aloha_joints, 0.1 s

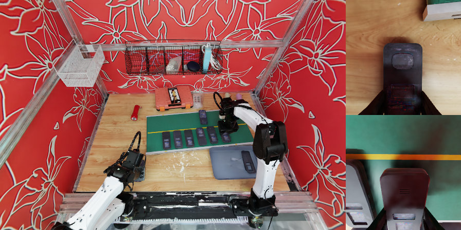R joints 12 120 95 -68 1 5, 381 -231 56, -3 -1 -100, 11 -99 1, 47. L joints -20 47 21 -46 -7 -18, 160 265 28, 34 0 -94, -1 -100 -1, 47. Camera -99 63 864, 61 2 -79, 0 -100 -2
[-0.351, 0.815, 0.370, -0.800, -0.129, -0.315, 0.50, 0.214, 2.086, 1.661, -1.189, 0.024, 0.095, 0.51]

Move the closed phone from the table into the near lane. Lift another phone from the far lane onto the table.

[-0.351, 0.815, 0.370, -0.800, -0.131, -0.315, 0.02, 0.212, 2.085, 1.667, -1.190, 0.016, 0.095, 0.04]
